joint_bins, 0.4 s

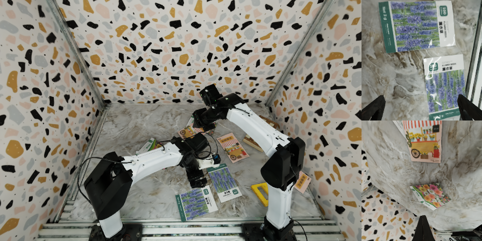R joints 30 118 116 -62 -15 94, 406 -20 200, 24 43 -87, -81 -40 -42, 0. L joints -51 105 77 -47 19 24, 206 -34 101, -9 -40 -91, -97 -18 17, 94. Camera -55 61 795, 64 -2 -77, -1 -100 1

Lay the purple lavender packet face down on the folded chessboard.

128 128 128 128 128 128 0 110 138 139 104 114 112 255
